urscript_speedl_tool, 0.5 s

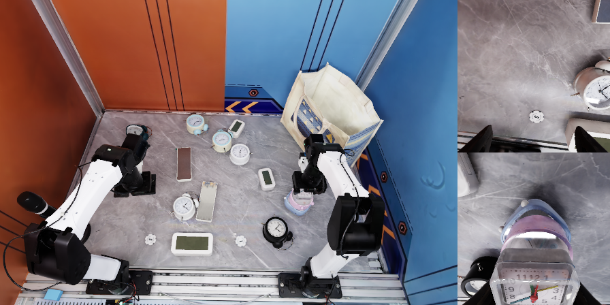R 293 856 428, 0 100 -1, 100 0 0, 57. L -270 802 390, -2 100 10, 99 1 12, 78. Camera 964, 2 82 57, 100 -3 0

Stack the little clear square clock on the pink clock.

speedl(in_tool([-0.001, 0.003, 0.034, 0.00, 0.01, -0.01]), a=5) # right
rq_move(213) # right
speedl(in_tool([0.000, 0.000, 0.000, 0.00, 0.00, 0.00]), a=5) # left
rq_move(44) # left
